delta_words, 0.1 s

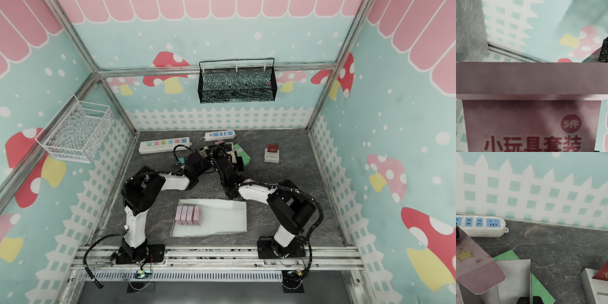R 17 738 543, 19 22 96, 96 -24 -13, 2. L -36 758 578, 74 2 67, -20 -95 25, 65. Camera 922, -2 80 60, 100 2 0

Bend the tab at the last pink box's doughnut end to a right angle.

R right 6 up 1 near 1 cw 3 close 2 L right 3 up 1 near 2 cw 1 close 4
